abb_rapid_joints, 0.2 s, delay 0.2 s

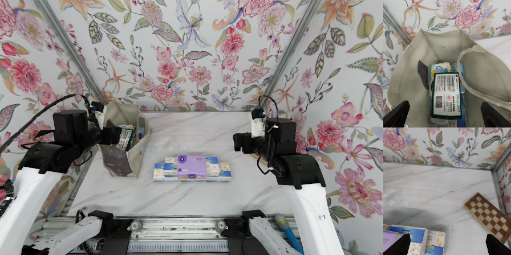R joints 5 55 75 -56 -1 -1, 272 -278 336, 80 9 -59, 10 -99 -1, 94. L joints -10 62 76 -49 -11 4, 313 279 342, 83 5 -56, -6 -98 -17, 94. Camera -59 -61 793, 64 0 -77, 0 -100 0
T_ROB_R: MoveAbsJ [4.7,55.2,74.7,-55.8,-0.9,-0.5], vmax, fine, tool0;
T_ROB_R: g_MoveTo 94.2;
T_ROB_L: MoveAbsJ [-10.1,62.0,76.3,-49.1,-10.8,4.0], vmax, fine, tool0;
T_ROB_L: g_MoveTo 93.8;

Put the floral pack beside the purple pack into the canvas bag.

T_ROB_R: g_MoveTo 95.2;
T_ROB_L: MoveAbsJ [-10.7,44.3,63.2,-34.0,-11.1,0.4], vmax, fine, tool0;
T_ROB_L: g_MoveTo 95.2;
